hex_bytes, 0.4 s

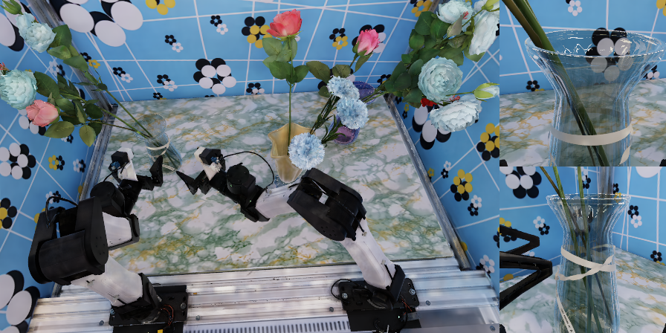R -185 680 444, -84 -5 55, 55 1 84, 92. L -322 676 460, 20 1 98, 98 -2 -20, 92. Camera 827, -2 85 53, 100 2 0

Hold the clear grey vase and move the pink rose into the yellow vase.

819825AD27FF7F67F7000A27808636B58A4954B015
